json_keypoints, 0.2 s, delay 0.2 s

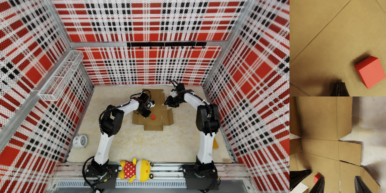R 464 -153 75, 23 50 -84, -5 -85 -52, 39. L 397 12 16, 9 -38 -92, -73 -66 20, 0. Camera -108 27 882, 63 1 -77, 0 -100 -1
{"right": {"points": [436.8, -212.6, 175.6, 465.8, -127.5, 90.8, 463.1, -177.9, 59.9]}, "left": {"points": [386.4, 57.1, 127.0, 389.9, 5.5, 18.3, 404.5, 18.6, 14.4]}}

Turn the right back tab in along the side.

{"right": {"points": [481.0, -226.5, 165.6, 498.6, -139.1, 79.9, 496.6, -190.2, 48.4]}, "left": {"points": [378.6, 63.2, 108.2, 375.7, 19.2, -3.9, 390.0, 32.7, -7.7]}}
